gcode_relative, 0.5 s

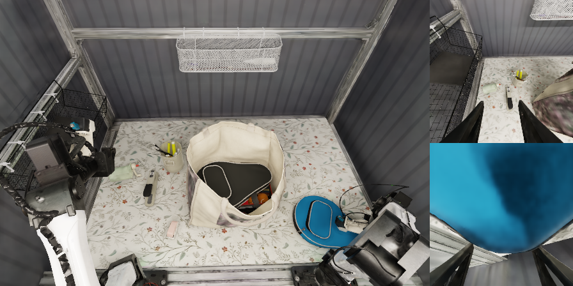R 102 -493 25, -8 -23 -97, 86 -52 5, 94. L 262 356 361, 86 -1 -51, -1 -100 0, 54. Camera -137 53 865, 64 -2 -77, -2 -100 0

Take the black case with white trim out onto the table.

T1 G91 G1 X44.4 Y18.3 Z71.2 A-1.8 B-5.6 C3.4 S56.9
